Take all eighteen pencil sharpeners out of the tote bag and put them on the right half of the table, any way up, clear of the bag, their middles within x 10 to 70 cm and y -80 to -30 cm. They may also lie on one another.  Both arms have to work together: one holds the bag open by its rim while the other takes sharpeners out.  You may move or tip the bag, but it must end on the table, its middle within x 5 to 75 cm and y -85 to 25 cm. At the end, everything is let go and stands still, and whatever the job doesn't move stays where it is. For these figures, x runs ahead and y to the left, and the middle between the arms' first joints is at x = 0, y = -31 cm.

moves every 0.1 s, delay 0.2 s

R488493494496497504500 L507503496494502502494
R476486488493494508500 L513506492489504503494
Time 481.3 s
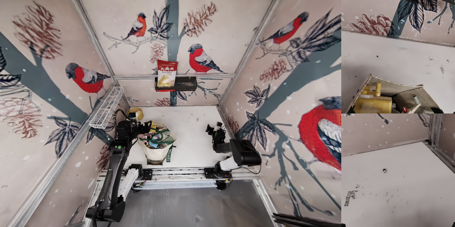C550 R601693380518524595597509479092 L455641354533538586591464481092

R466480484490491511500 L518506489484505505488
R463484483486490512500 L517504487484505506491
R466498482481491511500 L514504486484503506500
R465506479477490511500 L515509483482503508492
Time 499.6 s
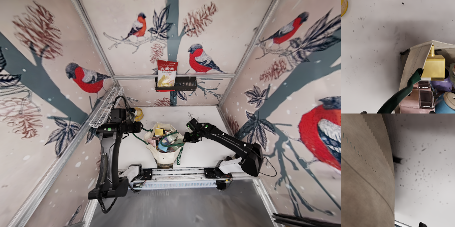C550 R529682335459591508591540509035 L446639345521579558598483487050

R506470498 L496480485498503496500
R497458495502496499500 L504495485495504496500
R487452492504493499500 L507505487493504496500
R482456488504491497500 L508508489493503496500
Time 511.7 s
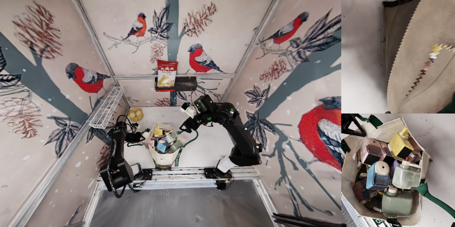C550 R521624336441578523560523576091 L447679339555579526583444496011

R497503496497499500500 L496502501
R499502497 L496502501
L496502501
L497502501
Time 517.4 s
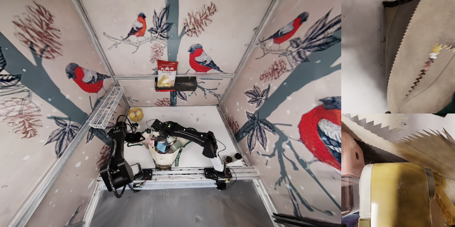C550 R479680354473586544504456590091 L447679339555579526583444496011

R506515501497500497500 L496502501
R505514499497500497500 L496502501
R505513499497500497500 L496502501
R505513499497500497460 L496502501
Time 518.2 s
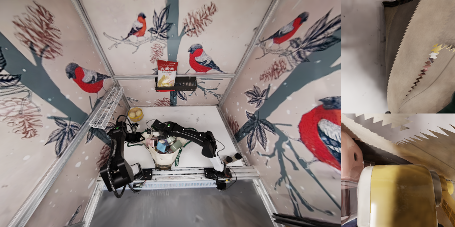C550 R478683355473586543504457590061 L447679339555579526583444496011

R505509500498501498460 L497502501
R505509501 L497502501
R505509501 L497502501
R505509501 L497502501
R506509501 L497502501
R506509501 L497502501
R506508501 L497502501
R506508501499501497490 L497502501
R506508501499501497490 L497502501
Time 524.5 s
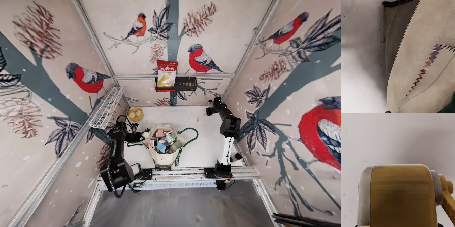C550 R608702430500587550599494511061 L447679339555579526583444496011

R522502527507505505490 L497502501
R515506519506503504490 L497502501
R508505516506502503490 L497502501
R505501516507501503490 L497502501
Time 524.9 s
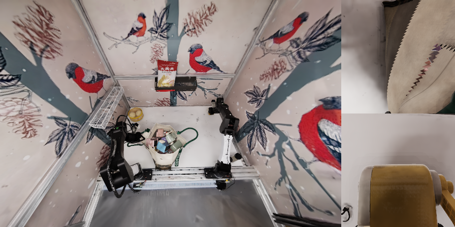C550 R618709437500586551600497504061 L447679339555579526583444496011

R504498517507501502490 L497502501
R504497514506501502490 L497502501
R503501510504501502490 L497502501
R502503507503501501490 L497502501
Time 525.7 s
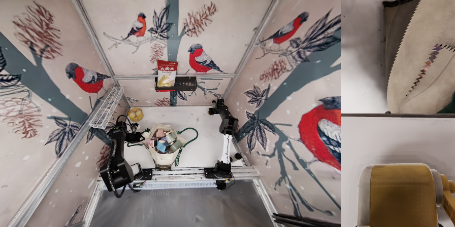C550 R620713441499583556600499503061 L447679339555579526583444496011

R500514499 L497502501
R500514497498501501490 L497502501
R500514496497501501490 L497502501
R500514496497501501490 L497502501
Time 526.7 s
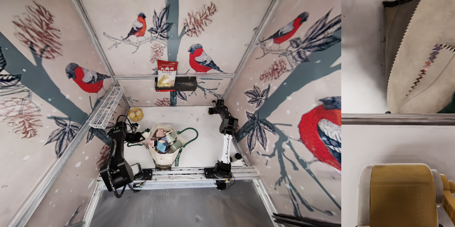C550 R620713443499581559600499503061 L447679339555579526583444496011

R500496500500500500520 L497502501
R499494500500500500518 L497502501
R500484502 L497502501
R500464499504500499500 L497502501
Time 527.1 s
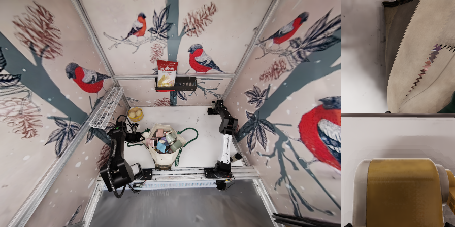C550 R620717442499583556600500502079 L447679339555579526583444496011

R500449495504500499500 L497502501
R491431483504499500500 L497502501
R492427487506499500500 L497502501
R494429496509499499500 L497502501
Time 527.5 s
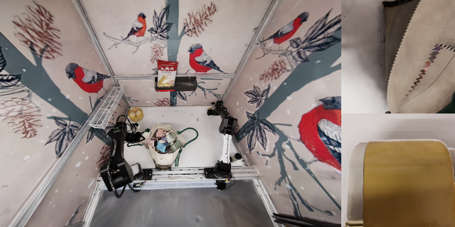C550 R620719439498585552600501502080 L447679339555579526583444496011

R489423493510499500500 L497502501
R479434482507499502500 L497502501
R472436474505498503500 L497502501
R468433477507498503500 L497502501
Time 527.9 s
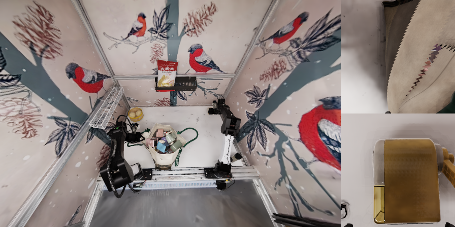C550 R618708434497585552600502502080 L447679339555579526583444496011

R464434479508497504500 L497502501
R464439477507497504500 L497502501
R465442476506497505500 L497502501
R466443476505497505500 L497502501
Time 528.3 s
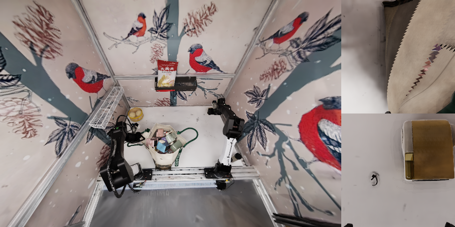C550 R610699424495586550600504503080 L447679339555579526583444496011

R465443474505496505500 L497502501
R465445473505496506500 L497502501
R465446471505496506500 L497502501
R465447470504496506500 L497502501
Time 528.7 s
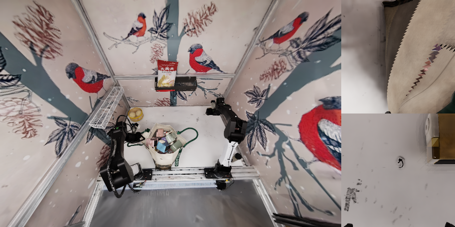C550 R601691416490587549600508506080 L447679339555579526583444496011

R465448470504496506500 L497502501
R464449469504495506500 L497502501
R464451467503495506500 L497502501
R465452467503495506500 L497502501
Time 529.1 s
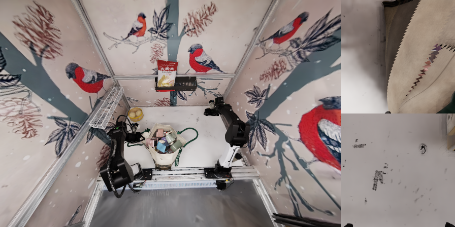C550 R592684408485587547599512509080 L447679339555579526583444496011

R465452466503495506500 L497502501
R465453464502495506500 L497502501
R466454464502494506500 L497502501
R466454463501494506500 L497502501
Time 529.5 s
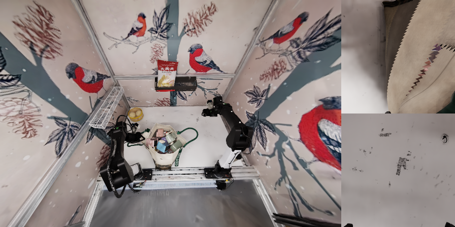C550 R583676399480588544598516513080 L447679339555579526583444496011

R466454463501494506500 L497502501
R466453463502493506500 L497502501
R466449464503493506500 L497502501
R467447464504493506500 L497502501
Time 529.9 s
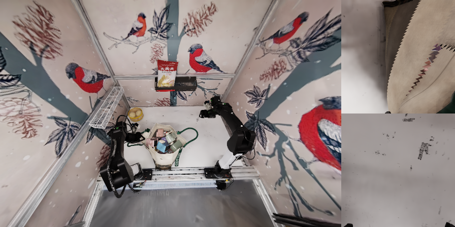C550 R573671389475589538596520518080 L447679339555579526583444496011

R468447464504493506500 L497502501
R468450462503492506500 L497502501
R468452460502491506500 L497502501
R468454459502491507500 L497502501
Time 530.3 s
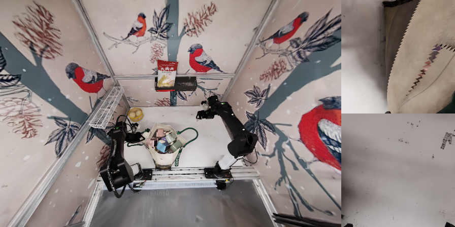C550 R563664381470590533594523524080 L447679339555579526583444496011

R468456458502490507500 L497502501
R468458456501490507500 L497502501
R468460456501489506500 L497502501
R468463455501488506500 L497502501
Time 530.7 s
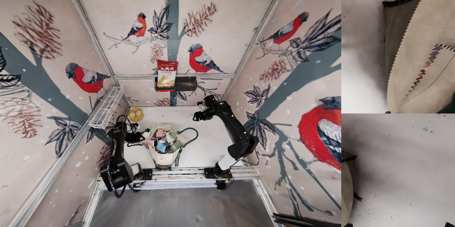C550 R554658371465590526591526532080 L447679339555579526583444496011

R468466455501488506500 L497502501
R469467455501488507500 L497502501
R470468455501487507507 L497502501
R470470455501487507507 L497502501
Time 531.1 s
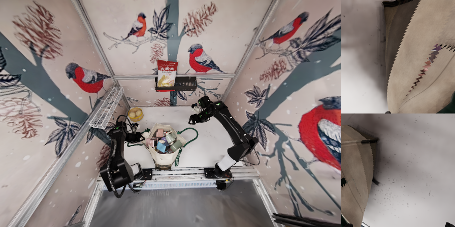C550 R543655360461591516586529542080 L447679339555579526583444496011

R471471455500487507500 L497502501
R471472455500486507500 L497502501
R472472457500487507500 L497502501
R474475461500488507500 L497502501
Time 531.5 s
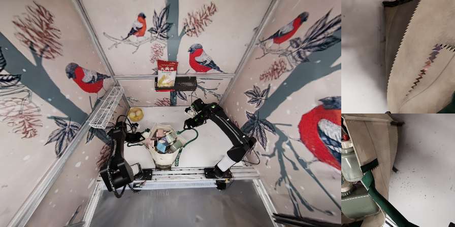C550 R532654349459591506579532552086 L447679339555579526583444496011

R481478469500491506500 L497502501
R484480474499492505505 L497502501
R486481478499493505505 L497502501
R487481478500493505500 L497502501
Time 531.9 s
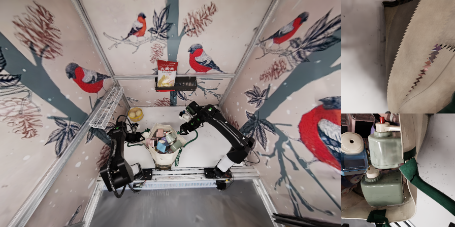C550 R524651339457590499571534561087 L447679339555579526583444496011

R490482479500494505500 L497502501
R492481482500495505500 L497502501
R493480485501496506500 L497502501
R494481485501496506500 L497502501
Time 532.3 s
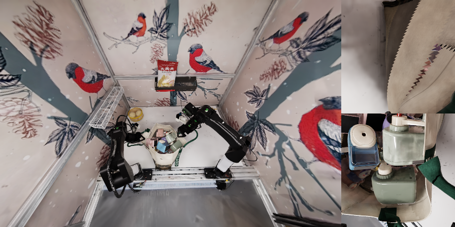C550 R520652335458591494568535565090 L447679339555579526583444496011

R494481485501496506500 L497502501
R494481485501496505500 L497502501
R494481486501497505500 L497502501
R496481488501497505500 L497502501
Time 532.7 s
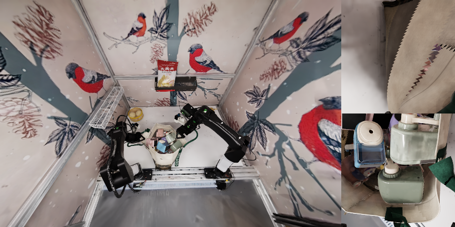C550 R518652333458591492566536566090 L447679339555579526583444496011

R499481490501498506500 L497502501
R500480491501499506500 L497502501
R501481491501499506500 L497502501
R501481492502499506500 L497502501
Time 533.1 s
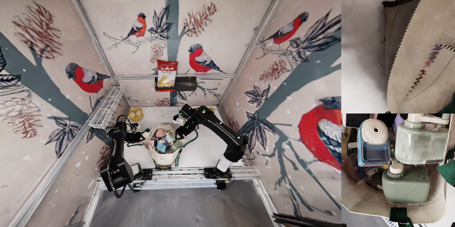C550 R516652332459591491565536567090 L447679339555579526583444496011

R501481492502499506500 L497502501
R501481493502499505500 L497502501
R502483493502499505500 L497502501
R502488494502499503500 L497502501
R502495496 L497502501
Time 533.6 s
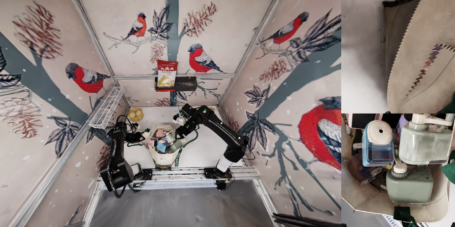C550 R516649331456589491564538567090 L447679339555579526583444496011

L497502501
R499503502 L497502501
R499503502 L497502501
R499503502 L497502501
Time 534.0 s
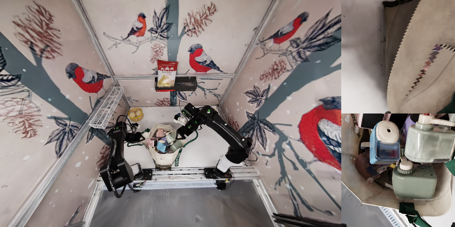C550 R517646329454588492562539568090 L447679339555579526583444496011

R499503502 L497502501
R499503502 L497502501
R499503502 L497502501
R499502502 L497502501
R499502502 L497502501
R499502502 L497502501
L497502501
L497502501
L497502501
R501514500497500495500 L497502501
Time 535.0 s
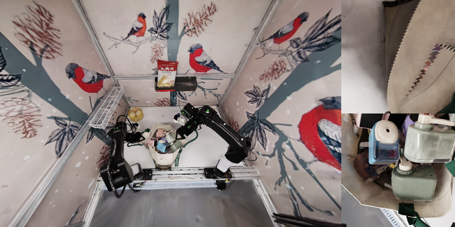C550 R516647329455589491562539568090 L447679339555579526583444496011

R501528499493499490500 L497502501
R501542497490499487500 L497502501
R501551494489498485500 L497502501
R501552491490498486500 L497502501
R497548493494498491500 L497502501
R494547496498499496500 L497502501
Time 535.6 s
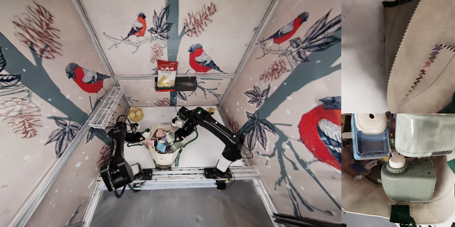C550 R516659328466592482566537565090 L447679339555579526583444496011

R495532499 L497502501
R495518502 L497502501
R495504503503501503500 L497502501
R493513501503500503500 L497502501
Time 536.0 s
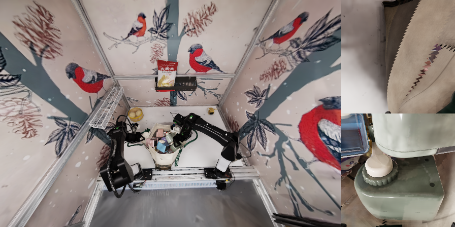C550 R516672326474593476568536564090 L447679339555579526583444496011

R491520499503500503500 L497502501
R489525498503500503500 L497502501
R488520502504500503500 L497502501
R487517503504500504500 L497502501
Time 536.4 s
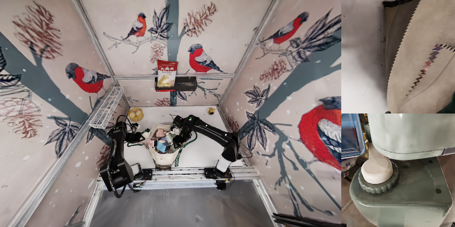C550 R515676324474594475569535563090 L447679339555579526583444496011

R486515504504499505500 L497502501
R485515503504498506500 L497502501
R484513502504498506500 L497502501
R483512502504498507500 L497502501
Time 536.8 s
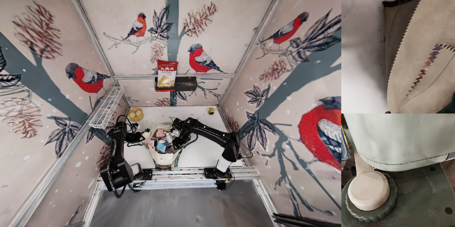C550 R516681324477594476571533562090 L447679339555579526583444496011

R482511502503497507500 L497502501
R482511501503497508500 L497502501
R482510501503497508500 L497502501
R483508501503497508500 L497501501
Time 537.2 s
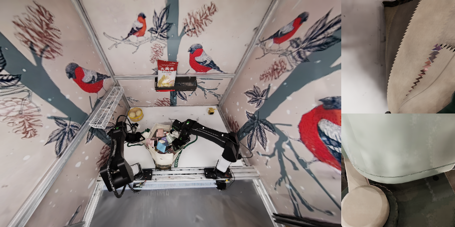C550 R515684323477595477572532562090 L447680339555579526583444496011

R484505502502497508500 L497501501
R485503503502497508500 L497501501
R485503502502497508500 L497501501
R485503502502497507460 L497501501
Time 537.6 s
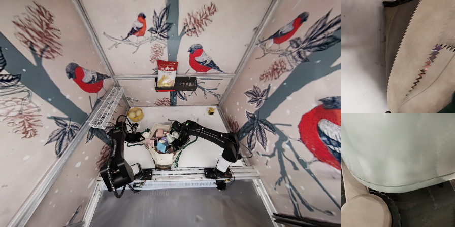C550 R515685323477595477572532562091 L447680339555579526583444496011

R485503502502497507460 L497501501
R485502502502497507460 L498501501
R485503502502497507460 L498501501
R485503502502497507460 L498501501
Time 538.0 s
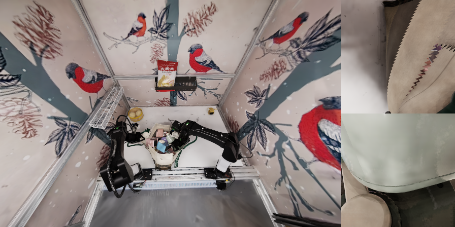C550 R515685323477595478571532562090 L447680339555580526583444496011

R485503502502497507490 L498501501
R485503502502497507490 L498501501
R486502502502497507490 L498501501
R485502502502497507490 L498501501
R486503502502497507490 L498501501
R486503502502497507490 L498501501
R486502502502497507490 L498501501
R486502502502497507490 L498501501
R478491499502497507490 L498501501
R471479496502497507490 L498501501
R458470491502497507490 L498501501
R451466488501498506490
R461459488500500505490
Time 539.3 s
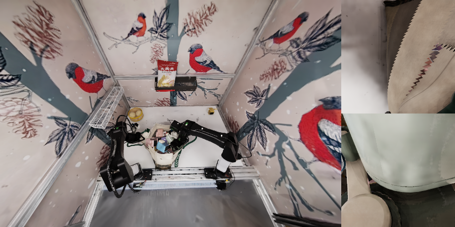C550 R511683323476595479570532564090 L446680339554580526584445496011

R473452491499501504490
R483442500502502508490 L503498501
R496436506504503510490 L504498501
R515437512506505511490 L503498501
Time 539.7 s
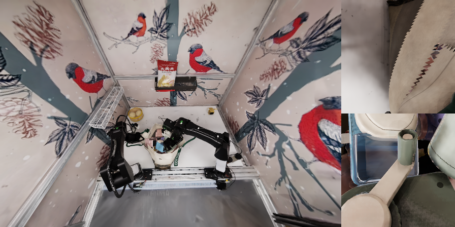C550 R498670320471594480567534566090 L445680339552581526585447496011

R526439518508507513490 L502498501
R536447530509511512490 L502499501
R542446538512513513490 L502499501
R541456539512513510490 L502499501
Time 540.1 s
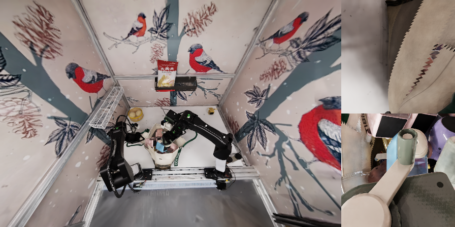C550 R498653325459590488565538566090 L445680339553581526584446496011

R538469537510512506490 L502499501
R533479535509511503490 L502499501
R532485535508512501490 L502499501
R534485535508512500490 L502499501
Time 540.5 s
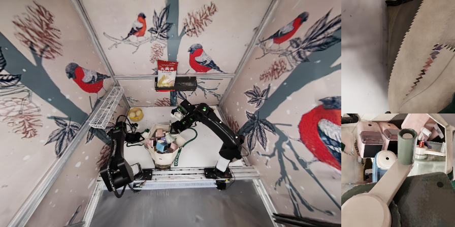C550 R509642338450587503571539559090 L445680339553581526584446496011

R534484535508512500490 L502499501
R534485535509512501490 L502499501
R534490535508512500490 L502499501
R533494535508512499490 L502499501
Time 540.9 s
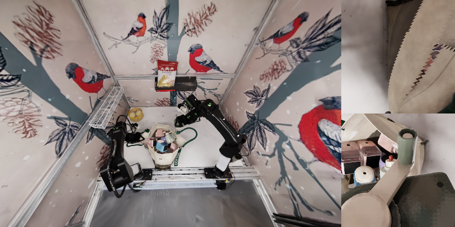C550 R518641350451586513578536551090 L446680339553581526584446496011

R532497536509512500490 L502499501
R531501537510511500490 L501499501
R530501537511511500490
R529501538513510501490
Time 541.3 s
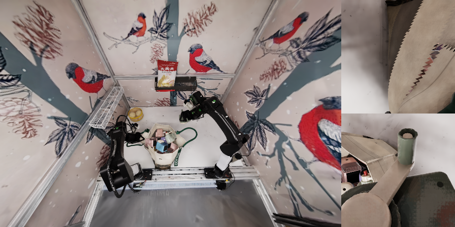C550 R527643361456587521585533541090 L446680339553581526584446496011

R528500537515509502490
R528502537516509502490
R526503538517509502490
R525503539518508501490
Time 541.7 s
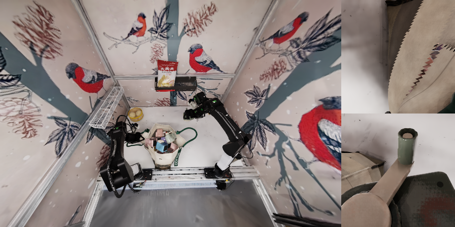C550 R536650371460587529590530533090 L446680339553581526584446496011

R524503539518508501490
R525502540518508501490
R525501541519508501490
R525500540519508500490
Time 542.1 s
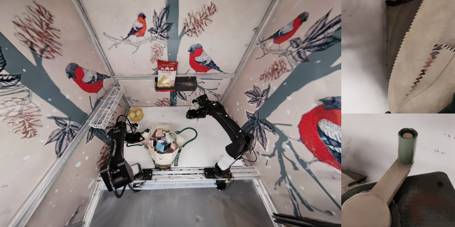C550 R544659380464585538592527527090 L446680339553581526584446496011

R525499540519507500490
R526498541519507499490
R526499541519507499490
R527502542518507498490
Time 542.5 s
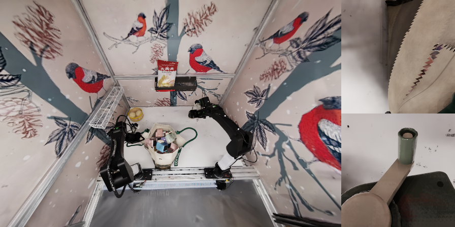C550 R551667390468582547594524522090 L446680339553581526584446497011

R527506542517507498490
R527509543516507497490
R527512544515507497490
R527513543514506496490
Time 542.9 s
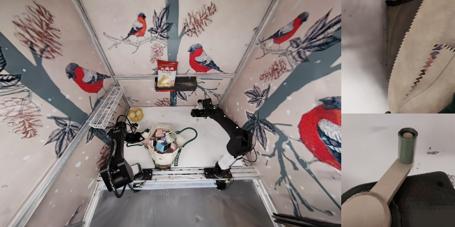C550 R558672399472577557596521519090 L446680339553581526584446497011

R527511543515506496490
R528510542515506496490
R529510542515507496490
R529510542515507496490
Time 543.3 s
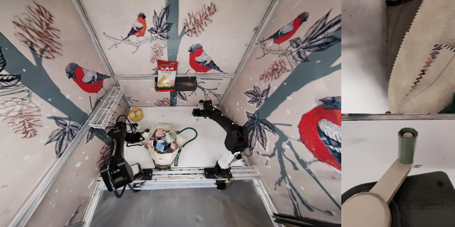C550 R565680409477574564597517516090 L446680339553581526584446497011

R530510542515506495490
R530510541515506495490
R530509541515506495490
R530508541515506495490
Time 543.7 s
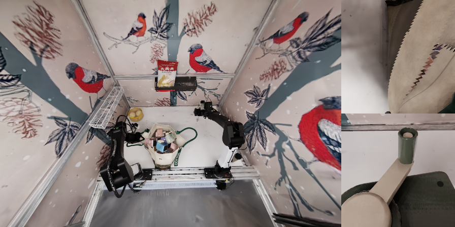C550 R572689419482570570598513512090 L446680339553581526584446497011

R531507542515506494490
R531504543516506494490
R530501544516506494490
R529499544517506494490
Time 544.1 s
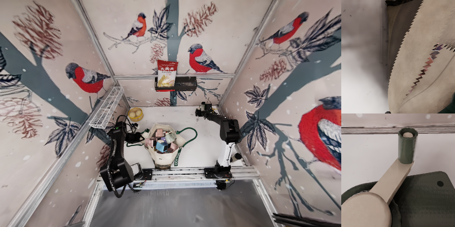C550 R580700427488567573599509509090 L446680339553581526584446497011

R528498543517506495490
R522491533515504496490
R518492525513504497490
R514492521513503497490
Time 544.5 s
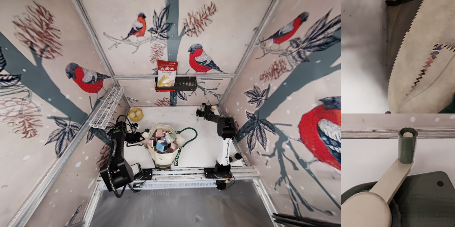C550 R586710436493563577600504506090 L446680339553581526584446497011

R512495520512503497490
R512499517510503498490
R512498515509503498490
R512497513508503498490
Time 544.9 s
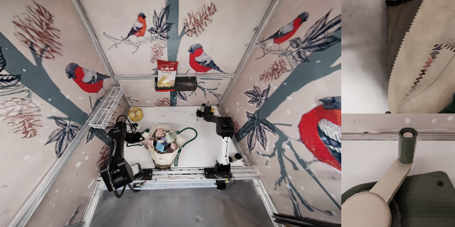C550 R587714439494559580600503505090 L446680339553581526584446497011

R512500511506503498490
R512503509505503498490
R512506507503504498490
R511509505502504498490
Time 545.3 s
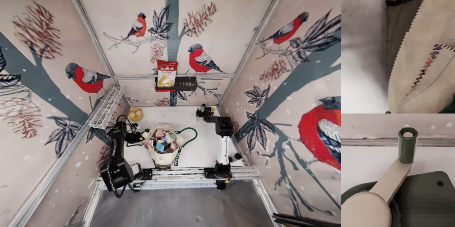C550 R588714442494555583600502506090 L446680339553581526584446497011

R511510504501504498490
R511510502500503499490
R511510501500503499490
R511510500499503499490
